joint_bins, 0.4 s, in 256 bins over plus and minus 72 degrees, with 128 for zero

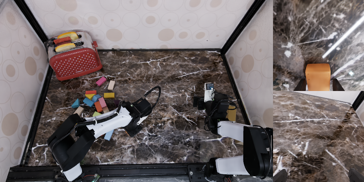R joints -4 88 22 37 3 -11, 376 -343 63, 86 -12 -49, -3 -98 19, 93. L joints -50 107 67 -50 0 0, 208 58 17, 1 0 -100, -77 -64 -1, 39. Camera -13 44 836, 48 -2 -88, -2 -100 1

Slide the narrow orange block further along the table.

128 128 128 128 128 128 255 128 129 128 128 128 128 109
